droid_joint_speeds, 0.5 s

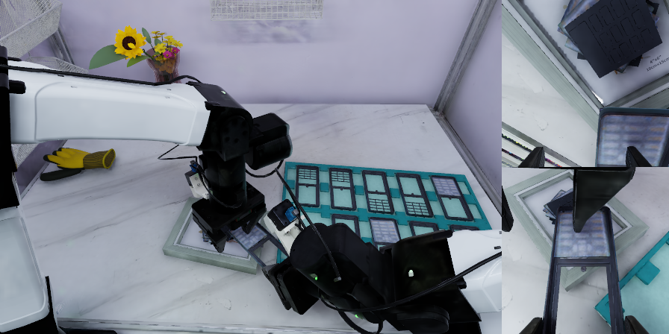R joints 78 57 18 -5 28 23, 132 -60 82, 58 52 -62, 67 -74 1, 54. L joints -56 105 80 -67 2 -99, 174 27 91, -6 -1 -100, 68 -74 -4, 56. Camera -148 -32 558, 73 5 -68, 5 -100 -2

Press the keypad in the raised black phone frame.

[0.00, 0.00, 0.00, 0.00, 0.00, 0.00, 0.58, 0.00, 0.00, 0.00, 0.00, 0.00, 0.00, 0.40]
